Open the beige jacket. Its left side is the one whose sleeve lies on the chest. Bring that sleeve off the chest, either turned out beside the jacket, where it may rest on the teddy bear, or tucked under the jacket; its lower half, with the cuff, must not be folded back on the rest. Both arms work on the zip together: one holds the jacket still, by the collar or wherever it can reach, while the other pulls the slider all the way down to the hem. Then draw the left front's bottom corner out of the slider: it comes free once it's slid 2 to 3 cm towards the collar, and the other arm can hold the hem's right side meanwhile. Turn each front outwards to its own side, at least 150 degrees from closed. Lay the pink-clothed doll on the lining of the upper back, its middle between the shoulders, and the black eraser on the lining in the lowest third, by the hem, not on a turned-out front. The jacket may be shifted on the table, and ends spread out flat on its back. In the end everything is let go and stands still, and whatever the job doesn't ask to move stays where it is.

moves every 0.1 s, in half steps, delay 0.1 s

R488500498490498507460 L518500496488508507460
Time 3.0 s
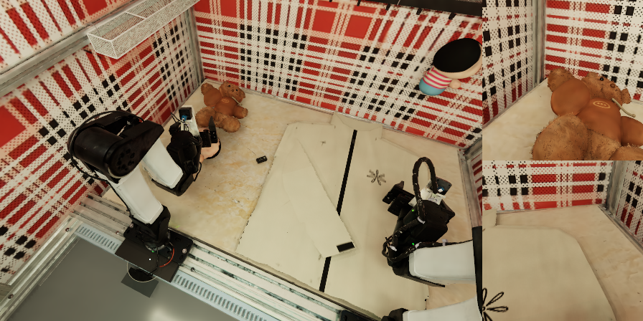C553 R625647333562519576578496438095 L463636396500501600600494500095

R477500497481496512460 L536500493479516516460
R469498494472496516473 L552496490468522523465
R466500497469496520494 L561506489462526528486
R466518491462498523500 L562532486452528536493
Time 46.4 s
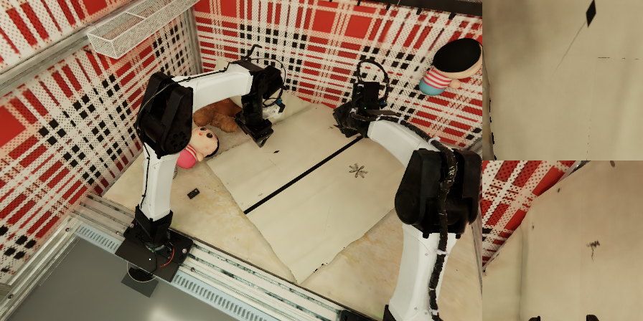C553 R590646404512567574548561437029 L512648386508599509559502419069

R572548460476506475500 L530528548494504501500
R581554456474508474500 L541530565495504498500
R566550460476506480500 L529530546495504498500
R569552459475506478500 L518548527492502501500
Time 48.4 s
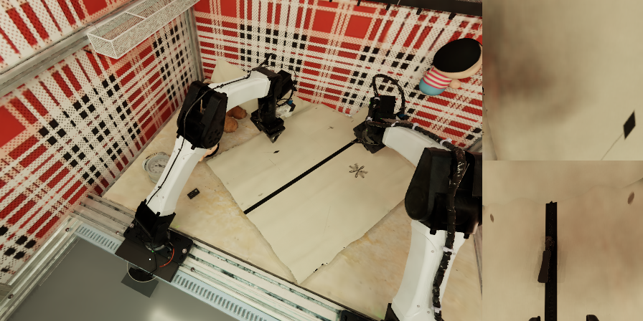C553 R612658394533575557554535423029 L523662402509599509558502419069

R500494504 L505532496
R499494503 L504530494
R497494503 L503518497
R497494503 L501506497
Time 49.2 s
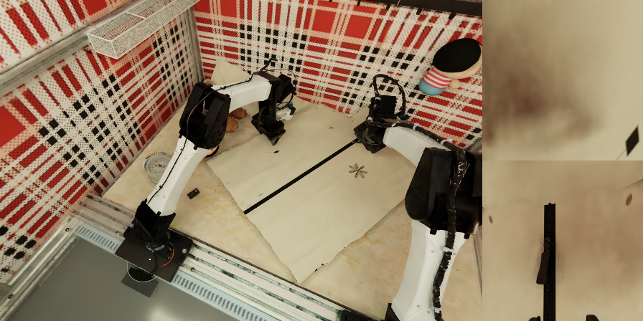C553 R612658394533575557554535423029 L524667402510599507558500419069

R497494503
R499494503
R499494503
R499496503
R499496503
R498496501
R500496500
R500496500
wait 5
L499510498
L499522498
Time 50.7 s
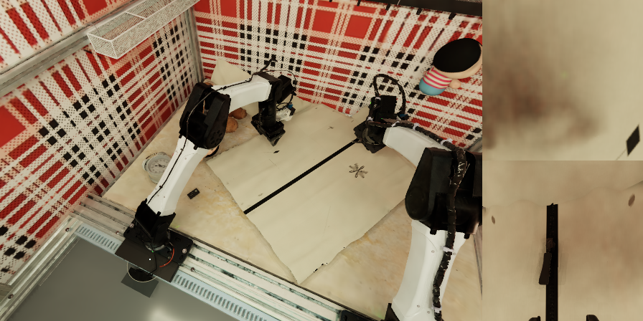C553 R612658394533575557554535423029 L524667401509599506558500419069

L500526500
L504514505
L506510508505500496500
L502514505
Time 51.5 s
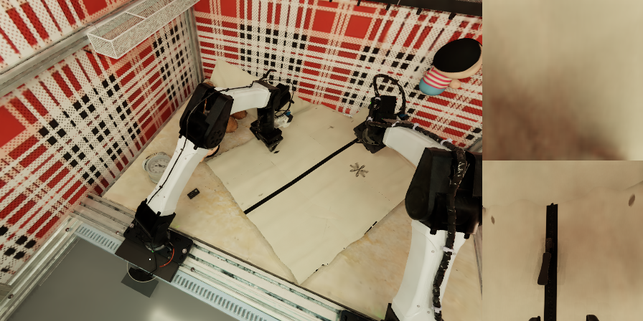C553 R612658394533575557554535423029 L523674400509599506558500418069

R501496502 L504506505
L502504504
L503504503
L503504501
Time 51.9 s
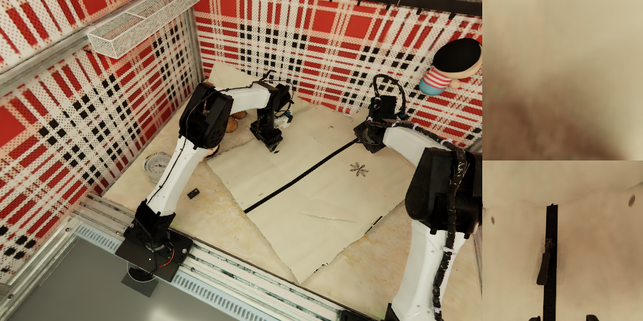C553 R612658394533575557554535423029 L523674400509599506558500418069

L503504501
L502504504
L502504504
L503504501
L503504501
L503504501
L503504503
L503504501
L503504501
L502504504
L502504504500500500460
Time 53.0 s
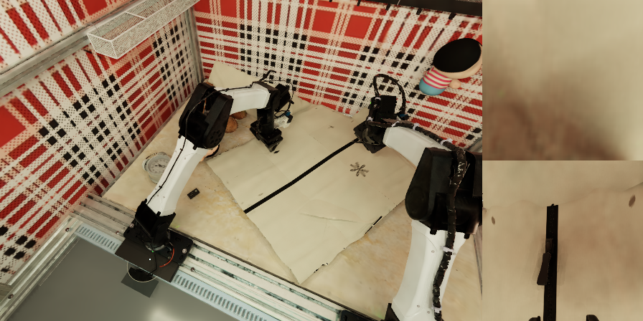C553 R612658395533575558554535423029 L523674400509599506558500418069

L502504504500500500460
L502504499500500500460
L502504499500500500460
L501504497498500501460
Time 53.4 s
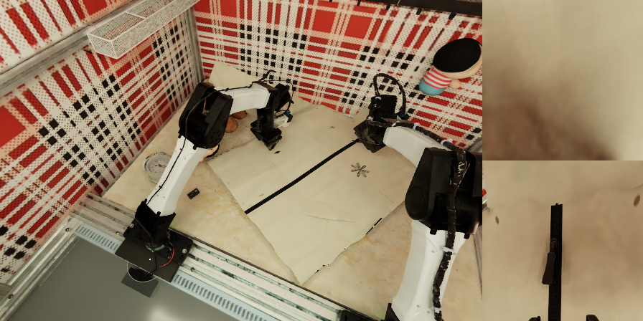C553 R612658395533575558554536424029 L523674401509599507558501419059

L501504497
L501504497
L501504497
L502504499
L502504499
L502504499
L503504501
L503504501
hold
L501504497
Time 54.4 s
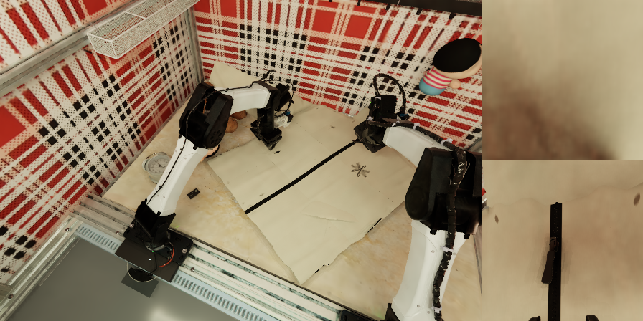C553 R612658395533575558554535423029 L523674401509599507558501419059

L499504498
L499504498
L499504498
L499504498
L499504498
R499500498496496502500 L499500487
R500498496495494502500 L500498476500498500490
R499498494492492506500 L498498461500496500490
R502502488487488506500 L499498448
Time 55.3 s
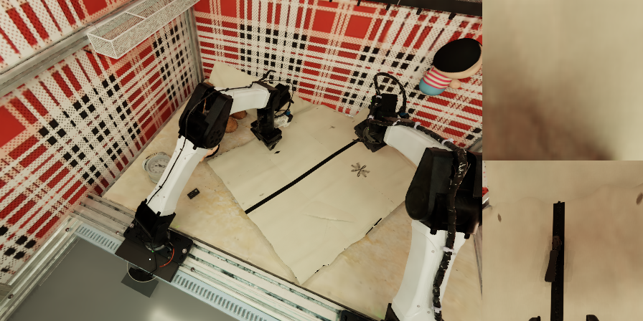C553 R612657395531576557554536424029 L523674401510599508559501419058

R501504487485488506500 L500498439498494501490
R498510486485486506500 L498498435497494503490
R495516485484486507500 L494500437497494503490
R500500500500500500500 L500500500500500500490
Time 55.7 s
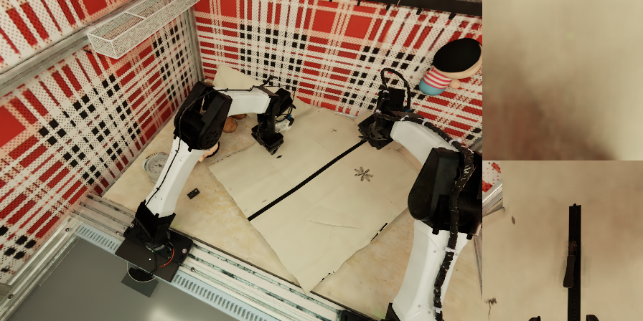C553 R613654394526578556556535425029 L524674396512599509560500420058

R500500500500500500500 L500500500
R500506500 L501500508
R500506500 L496500502
R500506500 L494500501
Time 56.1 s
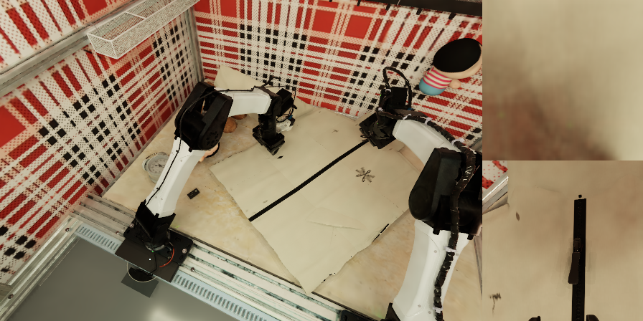C553 R613654394525579556556535425029 L525674395512599509560500420058

R499506498 L495500502
R500506500 L495500502
R500506500 L495500502
R499506498 L496500502
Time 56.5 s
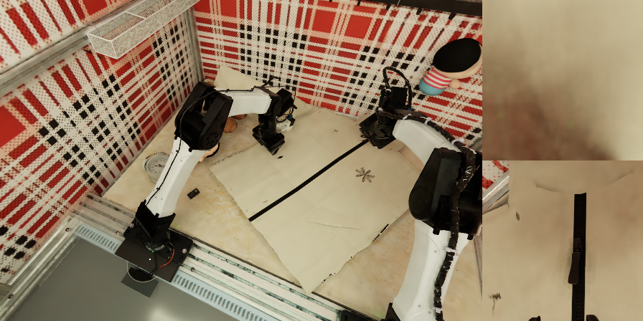C553 R613653394525579556556535425029 L525674395512599509560500420058

R506530508496500502500 L496500502
R512554519493500505500
R516574526491498508500
R518592527485498511500
R515600513481498512500
R509590505482498510500
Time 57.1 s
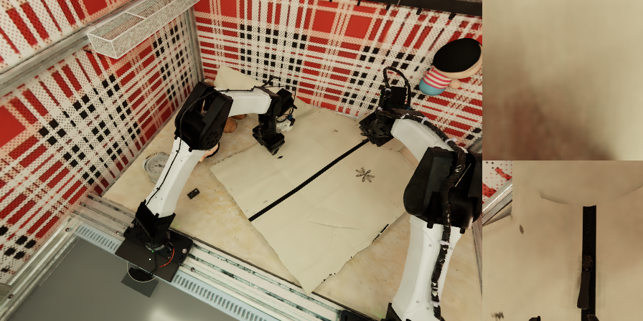C553 R616659400523579556555537425029 L525674395512599509560500420058

R503576503486496508500
R502564504488496507500
R503558503489498505500
R504560500489498505500
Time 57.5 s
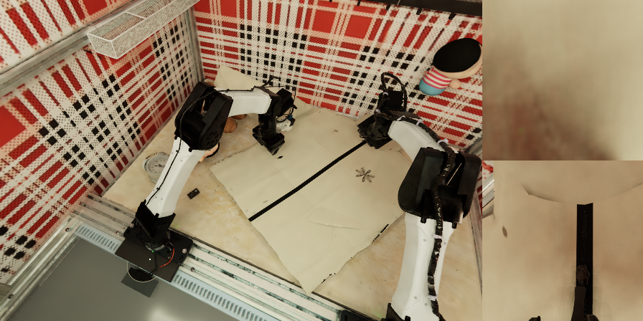C553 R616663402521581555555537425029 L525674395512599509560500420058

R504562498489498505500
R504562500489498505500
R504564500488498503500
R504560500488498503500
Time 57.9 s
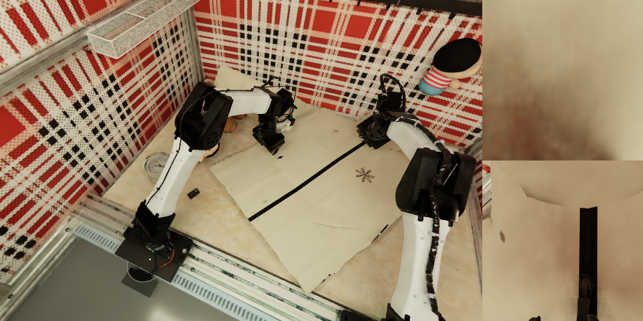C553 R617665403521581555555537425029 L525674395512599509560500420058

R502556495488498503500
R502552490488498503500
R502548488490498502500
R502548488490498502500
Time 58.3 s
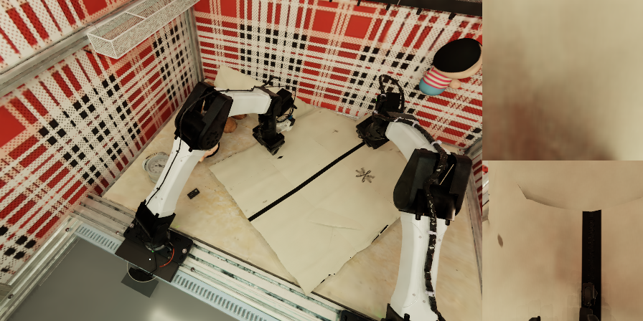C553 R617666404521581555555536425029 L525674395512599509560500420058

R502548488490498502500
R500546489490498502500
R499542492491498504500
R493530494493498503500
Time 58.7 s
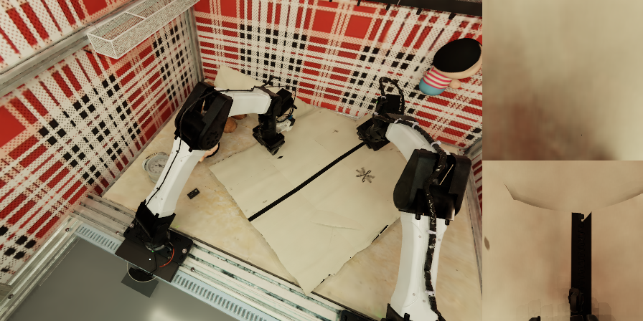C553 R618669403521582553554535424029 L525674395512599509560500420058

R491520495495498502500
R492520492495498502500
R492518492495498502500
R492518492495498502500
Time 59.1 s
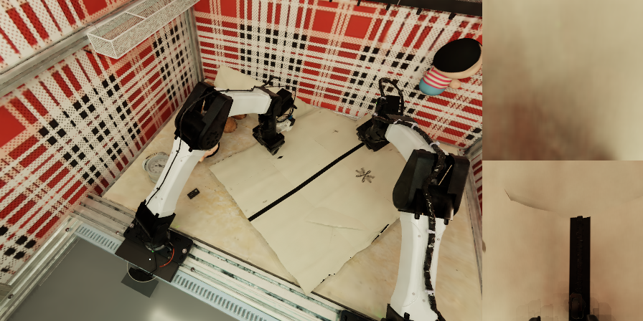C553 R618670403521582553555535424029 L525674395512599509560500420058

R494518492495498502500
R494516492495500502500
R496514491
R496514491
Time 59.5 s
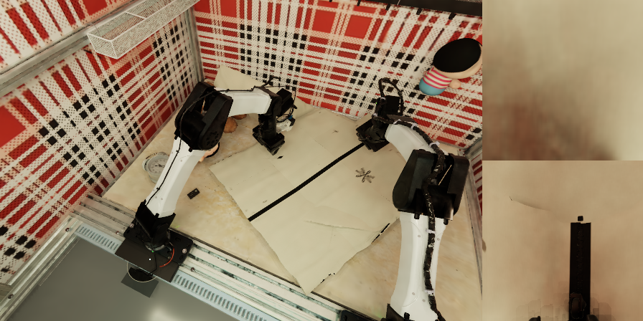C553 R618670403521582553555535424029 L525674395512599509560500420058

R497514493
R497512493
R498512495
R498512495
R498512495
R498508496
R500502500
hold
R499504498
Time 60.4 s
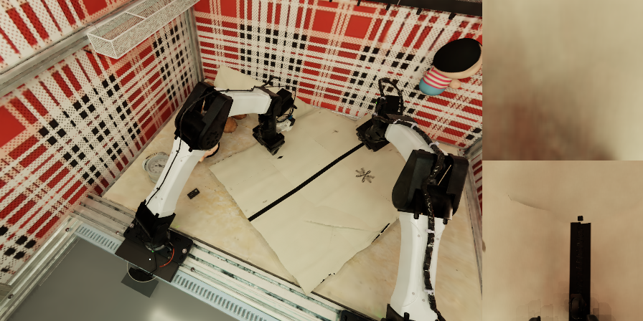C553 R618670403521583552555534424029 L525674395512599509560500420058

R498504496
R498504496
R497504499
R499502498
R497504499
R499502498
R497502499498500501472
R499502498498500501472
